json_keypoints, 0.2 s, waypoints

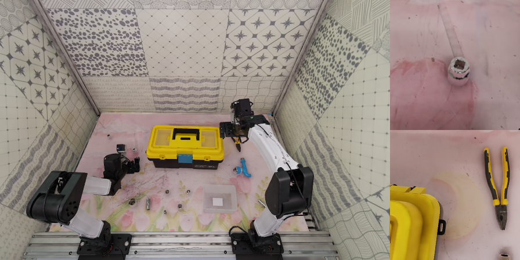R 418 -227 208, 55 9 -83, 9 -99 -5, 92. L 367 282 44, 85 -1 -53, 1 -100 3, 92. Camera -140 -52 873, 65 -1 -76, 0 -100 0
{"right": {"points": [351.7, -238.7, 307.5, 413.5, -171.9, 211.3, 423.1, -283.0, 205.2]}, "left": {"points": [265.3, 283.4, 107.9, 367.0, 225.9, 45.5, 366.4, 338.2, 42.1]}}

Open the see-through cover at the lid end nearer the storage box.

{"right": {"points": [355.8, -197.6, 323.1, 408.3, -135.0, 218.7, 409.5, -247.3, 212.6]}, "left": {"points": [265.3, 283.4, 108.0, 367.1, 225.9, 45.6, 366.5, 338.2, 42.2]}}
